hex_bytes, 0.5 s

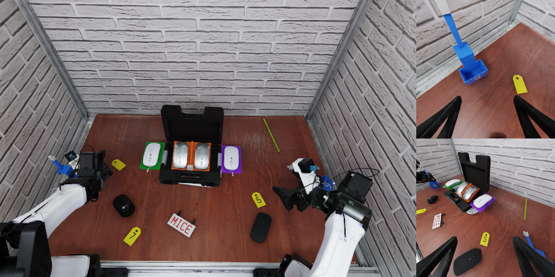R 254 641 356, -55 42 72, 79 1 61, 92. L -434 777 445, -49 69 53, 69 -6 72, 91. Camera 881, 1 77 63, 100 -2 0

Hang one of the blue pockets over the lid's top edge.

8007FF8008008008000157F07F0968A6C7B0652000
